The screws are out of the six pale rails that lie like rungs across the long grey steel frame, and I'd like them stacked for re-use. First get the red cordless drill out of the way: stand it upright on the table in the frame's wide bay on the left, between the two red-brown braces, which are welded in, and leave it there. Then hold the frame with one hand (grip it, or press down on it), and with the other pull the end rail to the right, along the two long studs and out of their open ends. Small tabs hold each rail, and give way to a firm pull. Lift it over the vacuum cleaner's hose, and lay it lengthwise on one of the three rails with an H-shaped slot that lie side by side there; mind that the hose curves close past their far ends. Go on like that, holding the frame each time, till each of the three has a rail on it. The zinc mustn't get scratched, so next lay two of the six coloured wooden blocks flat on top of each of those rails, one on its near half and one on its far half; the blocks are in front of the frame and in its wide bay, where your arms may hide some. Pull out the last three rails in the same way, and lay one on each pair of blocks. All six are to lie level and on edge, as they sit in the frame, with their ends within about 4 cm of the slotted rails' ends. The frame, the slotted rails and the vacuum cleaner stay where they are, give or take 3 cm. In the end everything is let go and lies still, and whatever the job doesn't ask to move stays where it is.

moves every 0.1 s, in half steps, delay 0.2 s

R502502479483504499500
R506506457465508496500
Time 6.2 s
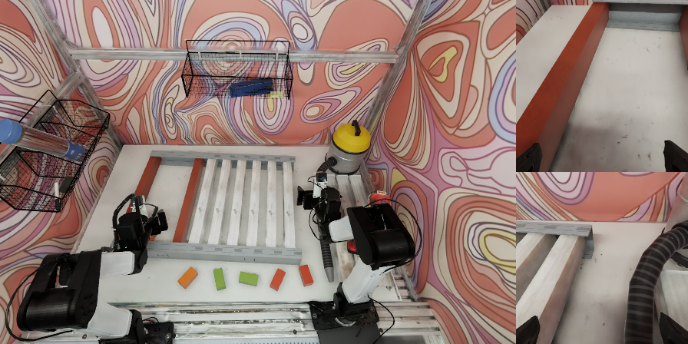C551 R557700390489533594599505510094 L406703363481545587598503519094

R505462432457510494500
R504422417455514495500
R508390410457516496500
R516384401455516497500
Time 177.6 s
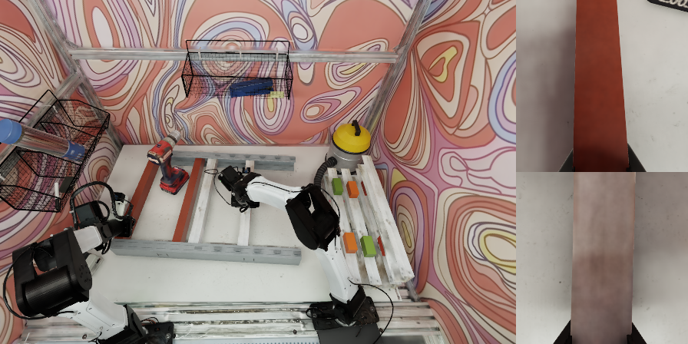C551 R495713381503590543600498496034 L387714361504575566600500494030

R499492504 L496524466484492501490
R499492504 L496524466485492500490
R499492504 L495522470485494500490
R499494504 L494522475485494500490
R499494502 L496520478485494500490
R499494502 L496520478487496500490
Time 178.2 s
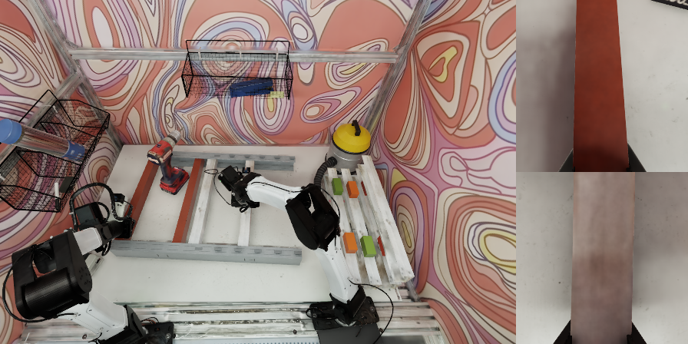C551 R496713381504590544600498496034 L387714360504575566600500494030

R555518475485502486490 L496548451472490498490
R609542446470504471490 L496574424457486496490
R624542446472502475490 L497574426460486498490
R627540456474500483490 L497572428460486498490
R611538458476496489490 L497572428460486498490
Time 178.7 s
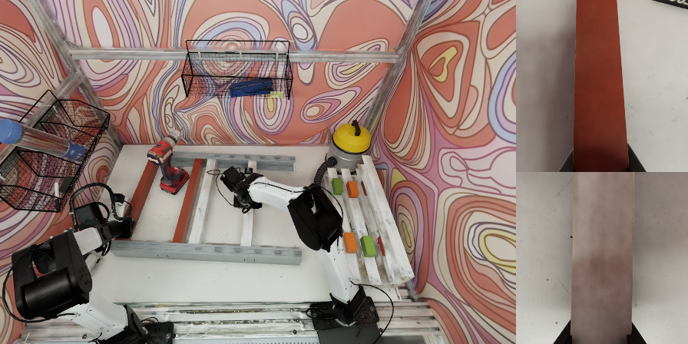C551 R503713380508590543600493494034 L387714359504575566600500494030

R602538459477492492490 L497572428460486498490
R590538460478488496490 L495572428461486497490
R580536461479488500490 L496572430461486497490
R583536463479490500490 L496572430461486497490
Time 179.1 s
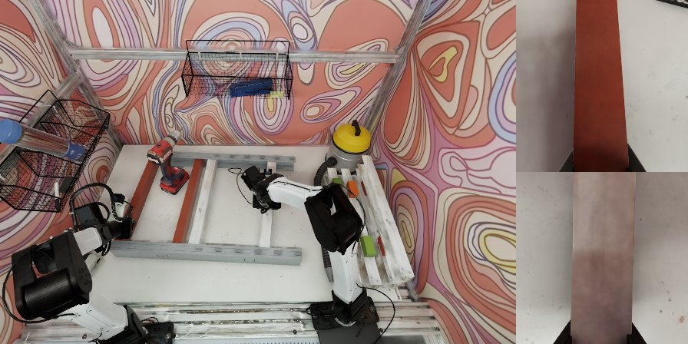C551 R519713379511590541599492493034 L387714359504576565600500494030

R592536464479494500490 L496572430461486497490
R592534464477488501490 L496572430461486497490
R575534465479486506490 L496572430461486497490
R566532470481486508490 L496572430461486497490
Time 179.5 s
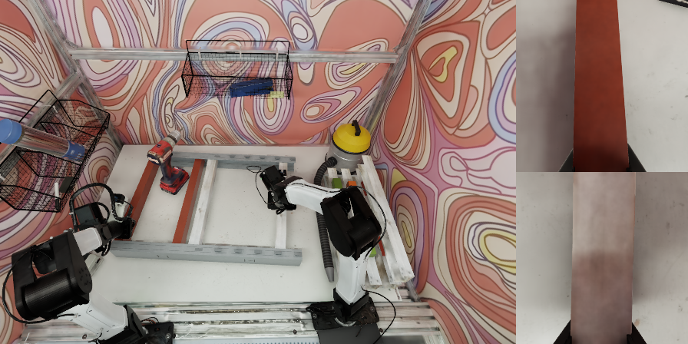C551 R534713378512591541599491491034 L387714359504576565600500494030

R573530472483490507490 L496572430461486497490
R571528472485486507490 L501558448470490497490
R565526474486486510490 L504544463478494496490
R537528476486486517490 L498530473483494499490
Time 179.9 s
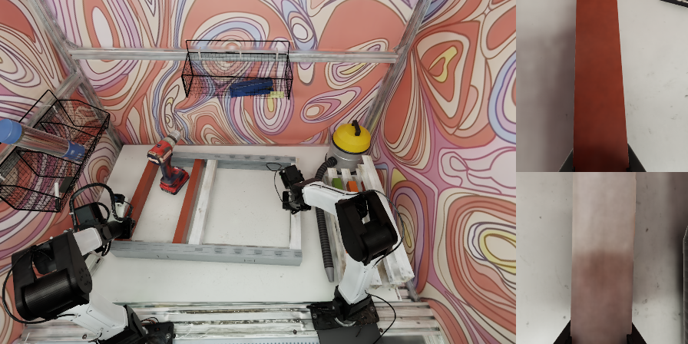C551 R548713377510591540599493491034 L387714359504576565600500494030

R516530478488486522490 L493518485490496501490
R498510465479486519490 L493518483490496501490
R487488450472486517490 L495520483488496502490
R479450444471488513490 L495520483488496502490
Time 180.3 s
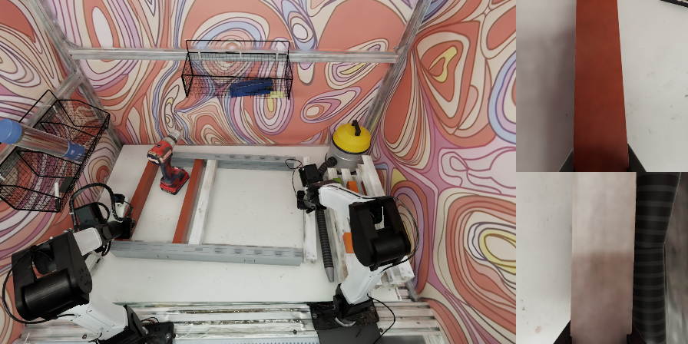C551 R556712377509591541599494491034 L387714359504576565600500494030

R479420444474490512490 L495520483488496502490
R479404446477490513490 L495520483488496502490
R481406445477492513490 L495520483488496502490
R498420438479486513490 L495520483488496502490
